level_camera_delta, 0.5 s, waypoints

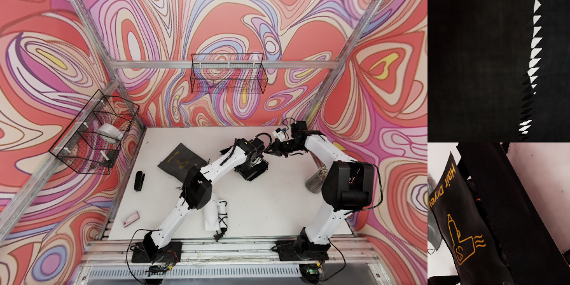R 277 658 483, -65 71 26, 74 68 0, 0. L 153 725 384, 12 99 4, 57 -3 -82, 50. Camera 799, -1 77 64, 100 1 0

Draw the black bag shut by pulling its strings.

R430520530475480504500 L500500499500499500458
